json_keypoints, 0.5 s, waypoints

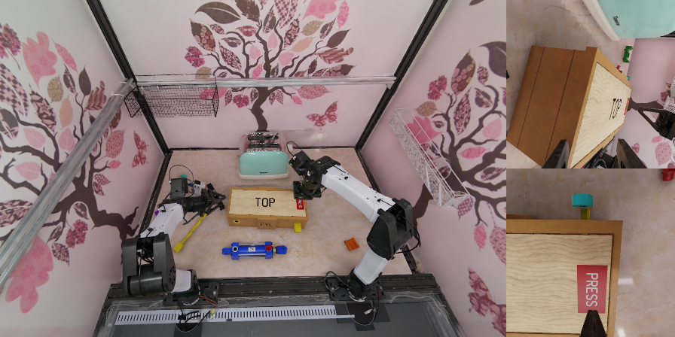R 313 -137 157, 18 1 -98, -5 -100 -2, 0. L 317 205 140, 40 -77 -50, 23 -45 86, 39. Camera -128 71 888, 64 -1 -77, -2 -100 -1
{"right": {"points": [291.5, -137.5, 275.6, 313.2, -126.8, 157.6, 312.2, -146.7, 157.3]}, "left": {"points": [269.3, 296.7, 200.7, 324.0, 191.6, 165.7, 310.3, 217.9, 114.9]}}

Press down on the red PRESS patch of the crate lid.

{"right": {"points": [293.3, -137.3, 275.9, 313.2, -128.8, 157.4, 312.1, -148.7, 157.5]}, "left": {"points": [249.7, 298.6, 211.8, 295.6, 184.0, 204.5, 294.2, 202.5, 148.0]}}
